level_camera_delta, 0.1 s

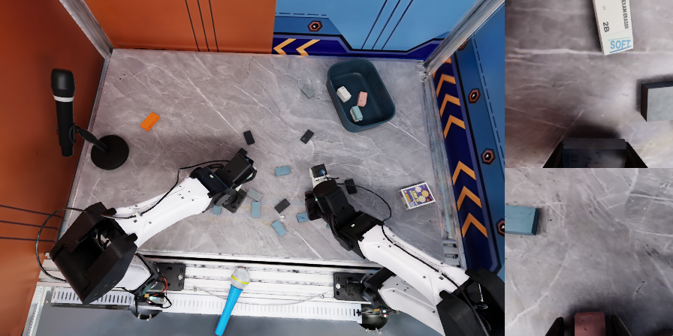R 181 798 177, -16 81 56, 96 0 27, 38. L -66 797 172, 11 98 14, 82 0 -57, 43. Camera 818, 0 95 31, 100 0 0

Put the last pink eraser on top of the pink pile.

R500505499498500499499 L497504498500500501489
